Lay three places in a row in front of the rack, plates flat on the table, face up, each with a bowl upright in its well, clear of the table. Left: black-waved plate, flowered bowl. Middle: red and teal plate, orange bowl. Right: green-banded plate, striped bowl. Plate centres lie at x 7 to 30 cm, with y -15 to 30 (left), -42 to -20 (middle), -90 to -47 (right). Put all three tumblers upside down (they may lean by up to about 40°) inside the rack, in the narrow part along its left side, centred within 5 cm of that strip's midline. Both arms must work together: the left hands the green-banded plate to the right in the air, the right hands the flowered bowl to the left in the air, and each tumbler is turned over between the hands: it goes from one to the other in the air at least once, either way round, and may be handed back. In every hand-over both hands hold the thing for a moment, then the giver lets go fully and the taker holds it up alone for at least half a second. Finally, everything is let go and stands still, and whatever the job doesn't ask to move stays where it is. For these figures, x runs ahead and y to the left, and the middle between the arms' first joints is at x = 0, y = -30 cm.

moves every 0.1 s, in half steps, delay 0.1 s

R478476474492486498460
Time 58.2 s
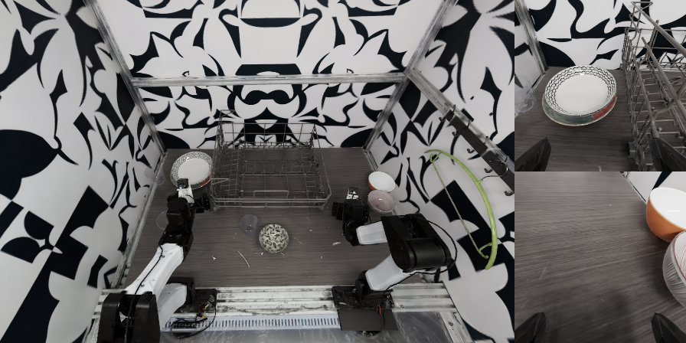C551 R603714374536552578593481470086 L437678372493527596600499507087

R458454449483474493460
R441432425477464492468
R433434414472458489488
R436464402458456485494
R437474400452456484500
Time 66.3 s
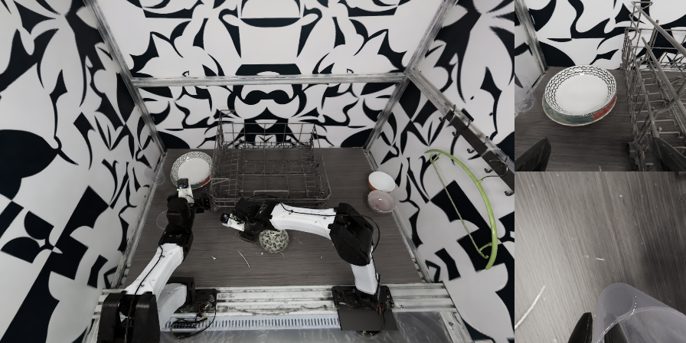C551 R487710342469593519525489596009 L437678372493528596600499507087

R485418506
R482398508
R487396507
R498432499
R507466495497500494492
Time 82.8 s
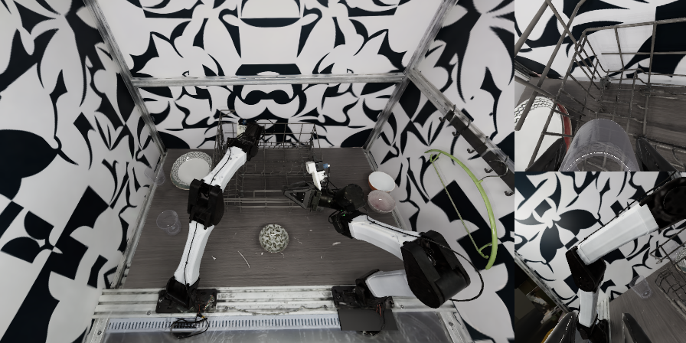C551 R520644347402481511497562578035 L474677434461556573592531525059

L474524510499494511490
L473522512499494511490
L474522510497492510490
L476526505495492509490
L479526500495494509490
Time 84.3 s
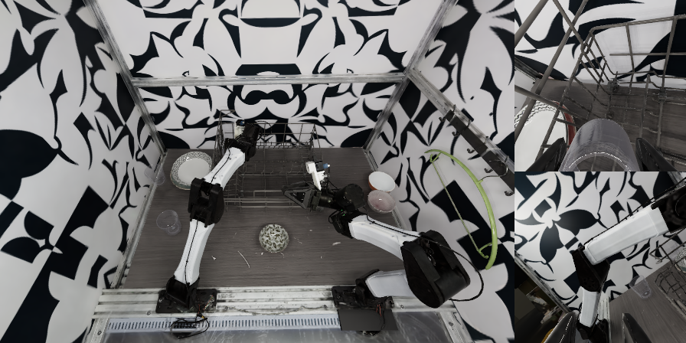C551 R520644347402481511497563578035 L470680437456554572589535528059

L502510497
L501506498
hold
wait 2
L498510499
L494518499
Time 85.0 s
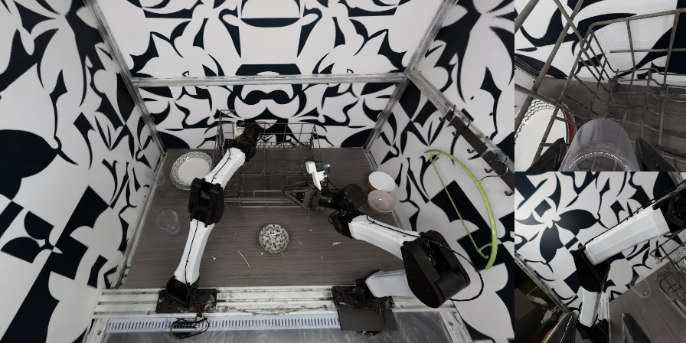C551 R520644347402481511497563578035 L470682437456555571589536527059

L491524500
L491510504
L494498510510500494490
L499486513514500492490
L503474515514500492490
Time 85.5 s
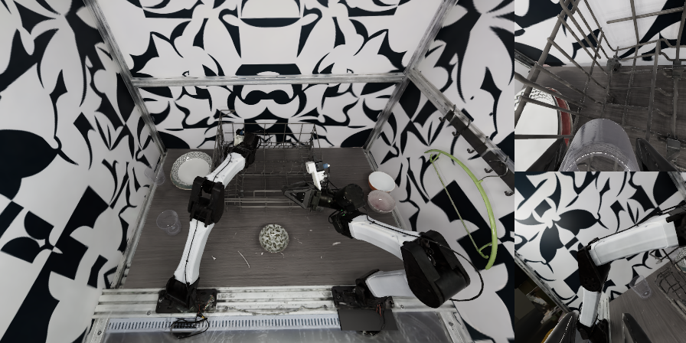C551 R520644347402481511497563578035 L468693435454558567588541525059

L504478514514502487490
L505480512512502484490
L503486511511504481490
L505486507509504480490
L507492504507506476490
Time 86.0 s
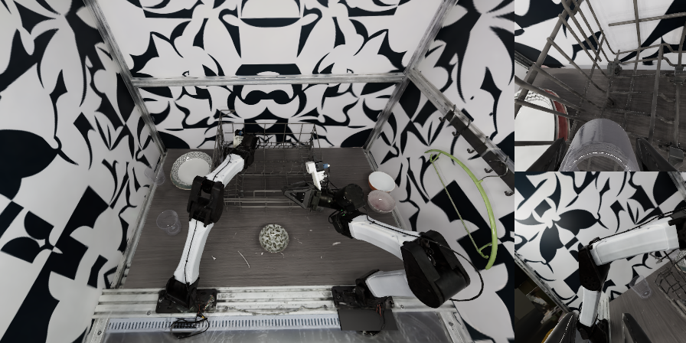C551 R520644347402481511497563578035 L467694436454557569588538527059

L507498504505506475490
L504502505505506471490
L506504506504506472490
L507504504501506478490
L510504503501506482490
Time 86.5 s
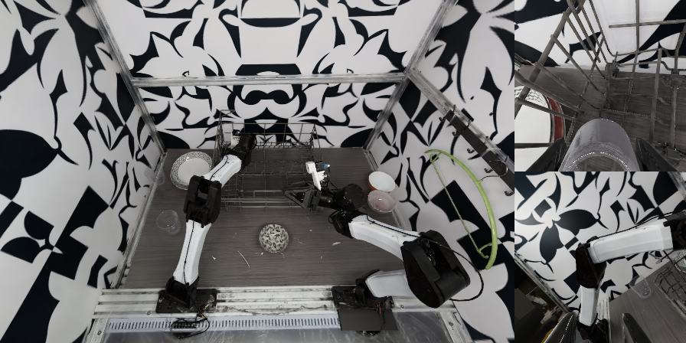C551 R520644347402481511497563578035 L466694436459558571591531527059

L509504500499504486490
L510504499499504486490
L510504499498504487490
L511504497497506489490
L513504498498506492490
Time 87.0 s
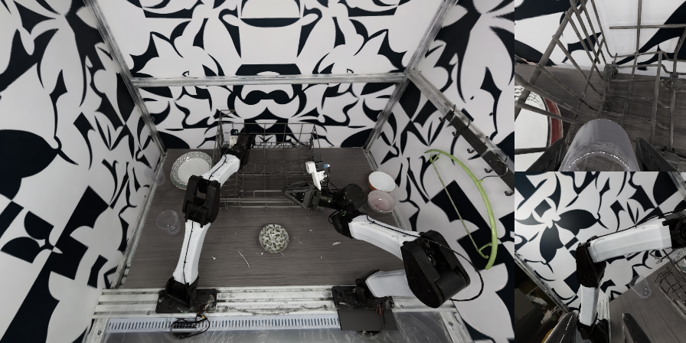C551 R520644347402481511497563578035 L465694437462559571592527528059

L514502496498504495490
L509502496
L509502496
L506502497
L506502497
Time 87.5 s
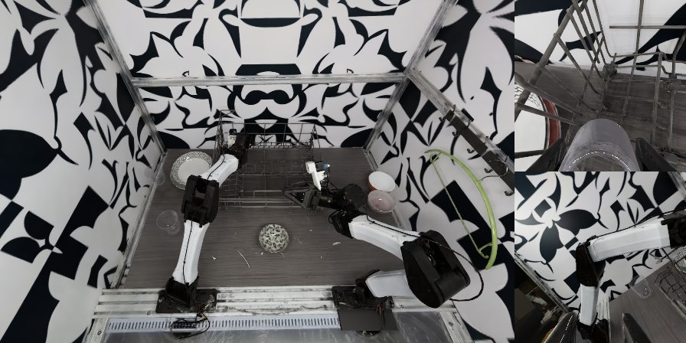C551 R520644347402481511497563578035 L465695437464560571593524527059

L506502497
L506500497
L506500497
L506502497
L506500497
L506500497
L506502497
L504502497
L504502497
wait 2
L501502498499500502516
L501502498499500502516
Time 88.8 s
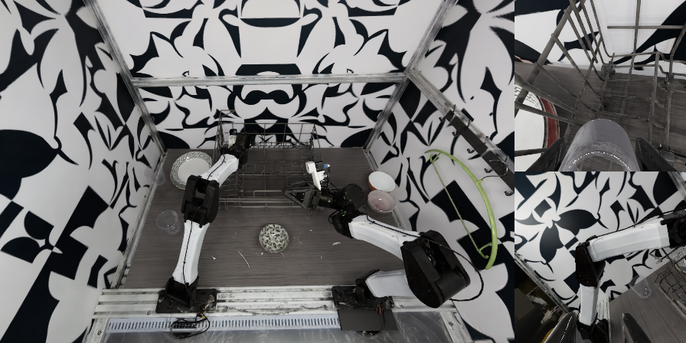C551 R520644347402481511497563578035 L466695437464560571593523527059

L501502498499500502515
L491488508506496501500
L482482515509494500500
L484482516509494500500
L495466497509496500500
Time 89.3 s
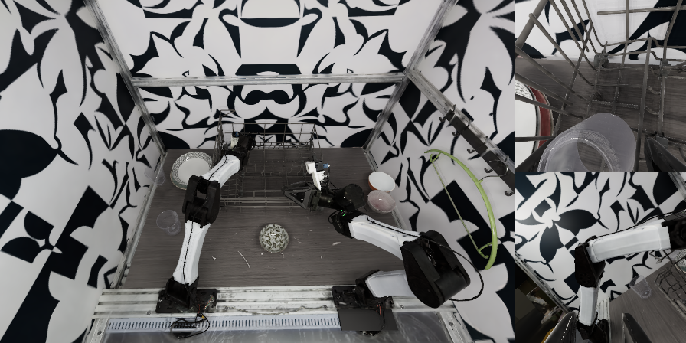C551 R520644347402481511497563578035 L468697435466564569594525523074

L507450476509496500500
L515436458507496499500
L524418445510496499500
L545394431508502498500
L560380421505508496500
L560368421503510495466
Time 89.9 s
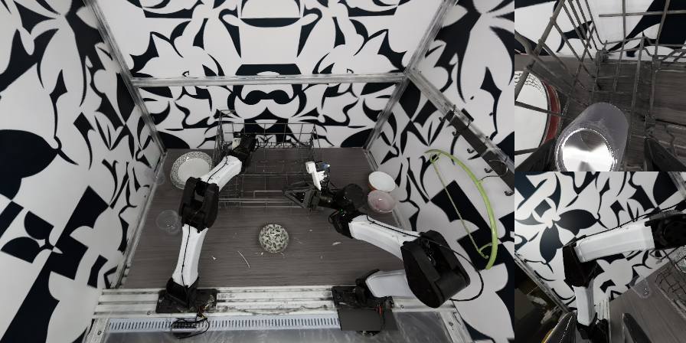C551 R520644347402481511497563578035 L473689427467563570595524522074

L547370425501508494466
L539372423497510494482
L539368419496512491500
L523376398490512490500
L503386380484512488500
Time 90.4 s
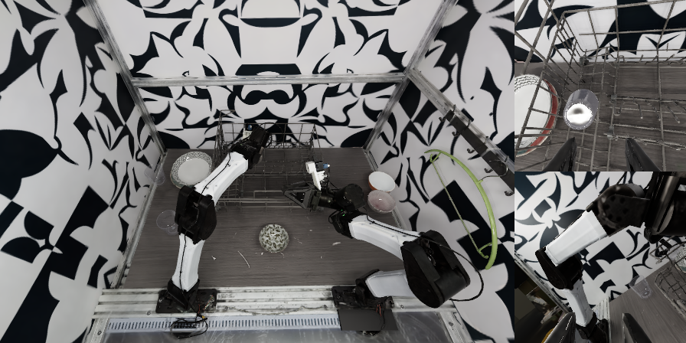C551 R520644347402481511497563578035 L486668413478565573597519512041

L473420381479506488500
L452448390478502490500
L444474400477500492500
L454496426480500495500
L452506434480500495500
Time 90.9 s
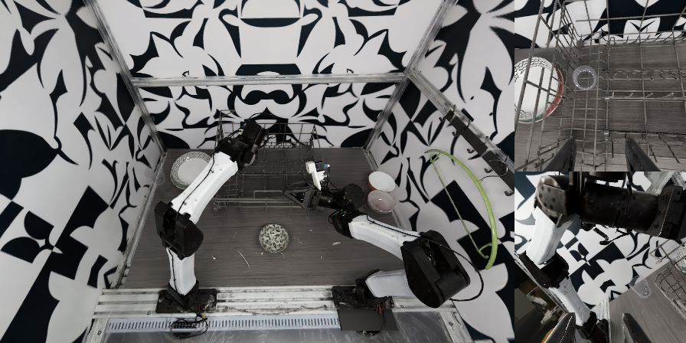C551 R520644347402481511497563578035 L484654393488574566599513503041

L442510435481498494500
L429510426478496494500
L442496440485496494500
L444492441488498493500
L441502437485498494500
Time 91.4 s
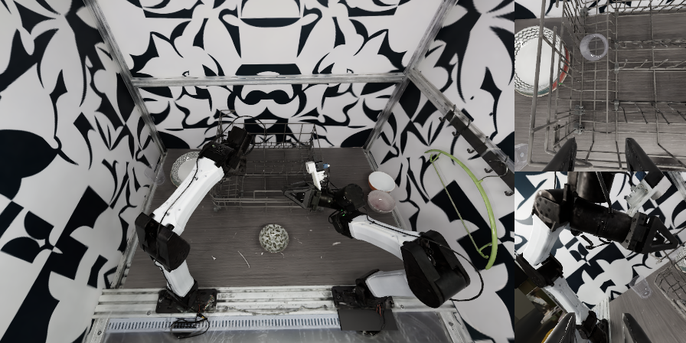C551 R520644347402481511497563578035 L475656381491582557600509502041

L430512429481498496500
L445504444485500498500
L444506445486502501500
L439512445486504501500
L426522436482504504500
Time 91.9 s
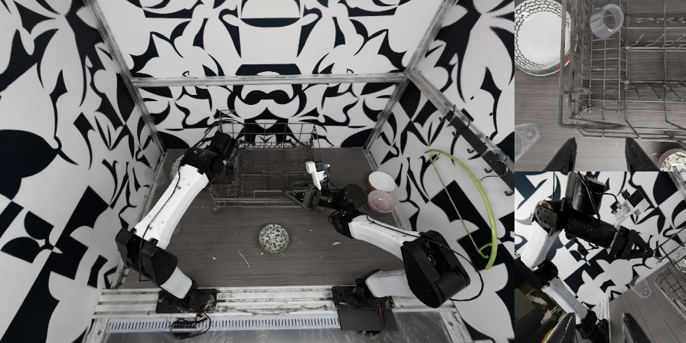C551 R520644347402481511497563578035 L465658371494587548600506502041

L440512448486502504500
L440514455490506506500
L435522461488506509500
L417534460486506513500
L436520471491506511500
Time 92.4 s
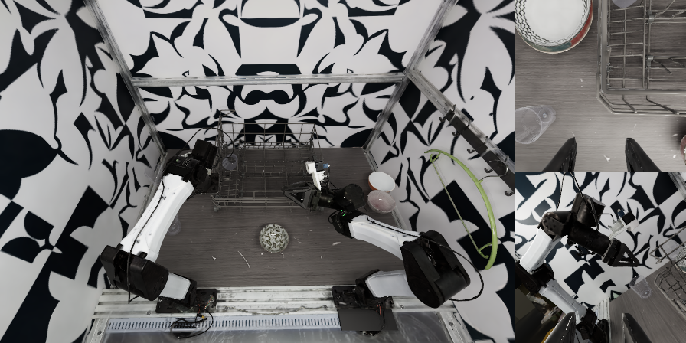C551 R520644347402481511497563578035 L453663363492591540600508502041

L440524473494508510500
L438530476497508510500
L424538476497506510500
L439524486501506507500
L445524492505506503500
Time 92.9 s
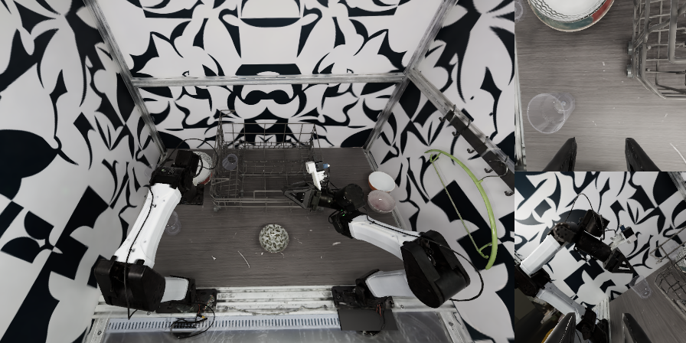C551 R520644347402481511497563578035 L439671356487594533599513500041

L443530491506506501500
L434540486505504498500
L449528492505504498500
L460522498507506499500
L468518500507506499500
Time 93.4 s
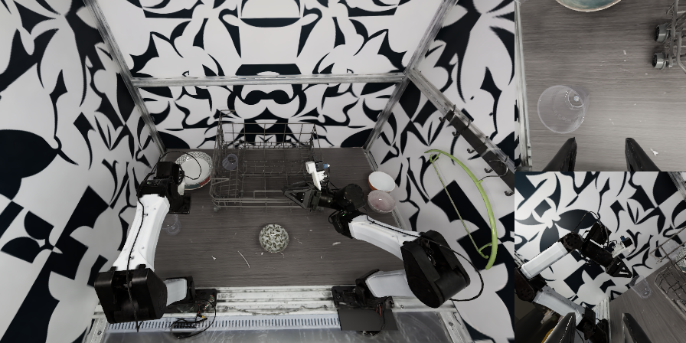C551 R520644347402481511497563578035 L428679352488594531599512501041

L467518497507504499500
L467514497507504499500
L475510500507504499500
L479506500507504499500
L484504500505504498500
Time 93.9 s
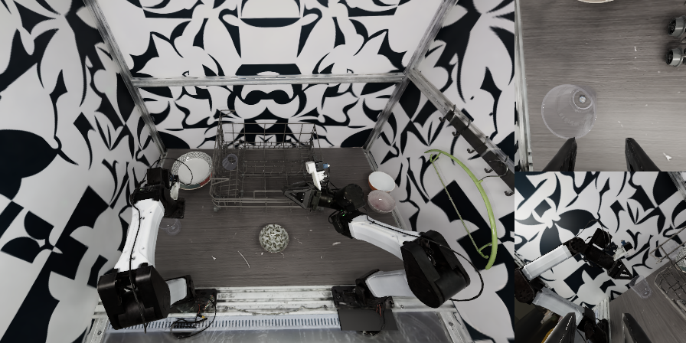C551 R520644347402481511497563578035 L422684351490594532599511501041

L482504499
L482504499
L483508497
L488504498
L491500500
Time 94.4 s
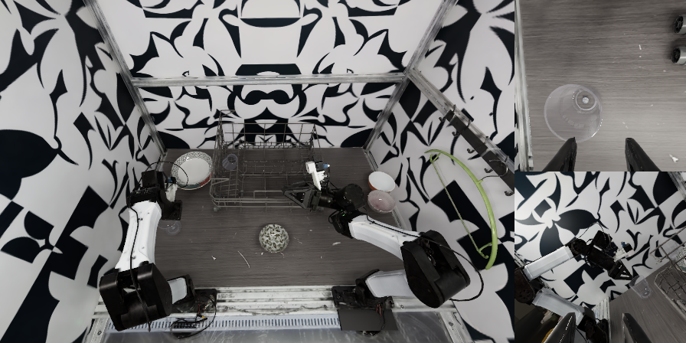C551 R520644347402481511497563578035 L420686351491594532600509500041

L493496501
L495496502
L494496499
L494496499
L496496500
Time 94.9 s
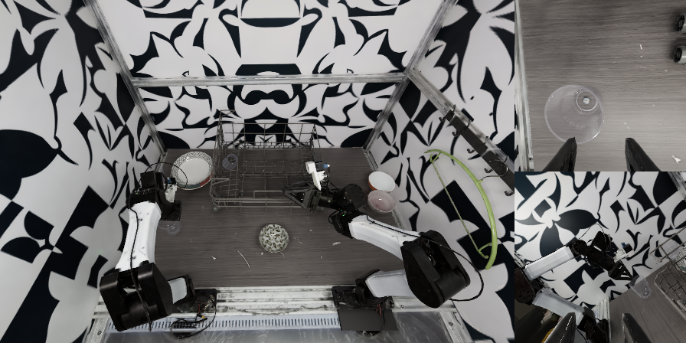C551 R520644347402481511497563578035 L419686351491594533600510499041

L497496501
hold
hold
hold
L501530503
L503560504500498500500
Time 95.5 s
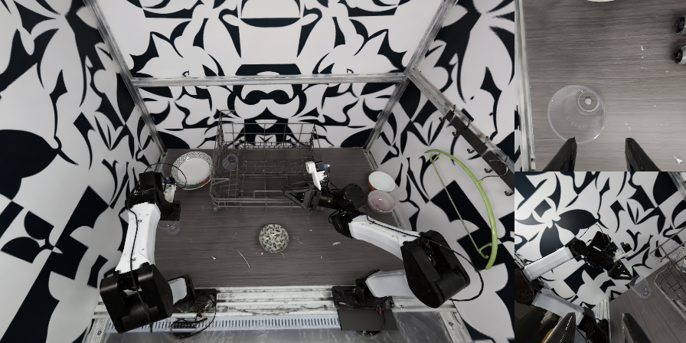C551 R520644347402481511497563578035 L419686351491593534599510499041

L503556504
L499554513
L497550526506496501500
L496560528
L497560526
